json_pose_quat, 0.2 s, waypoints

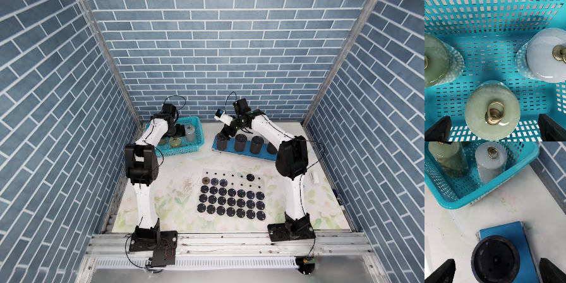R 491 -43 177, 36 55 -75, 86 -50 5, 84. L 516 238 132, 44 1 -90, 8 -100 3, 89. Camera -154 53 883, 63 -3 -78, -6 -100 -1
{"right": {"position": [0.491, -0.043, 0.177], "rotation": [0.154, -0.806, -0.475, -0.317], "gripper": 0.084}, "left": {"position": [0.516, 0.238, 0.132], "rotation": [0.005, 0.974, 0.042, 0.225], "gripper": 0.089}}

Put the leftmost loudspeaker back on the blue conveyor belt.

{"right": {"position": [0.490, -0.044, 0.193], "rotation": [0.149, -0.801, -0.476, -0.331]}, "left": {"position": [0.514, 0.239, 0.146], "rotation": [0.009, 0.971, 0.042, 0.233], "gripper": 0.090}}
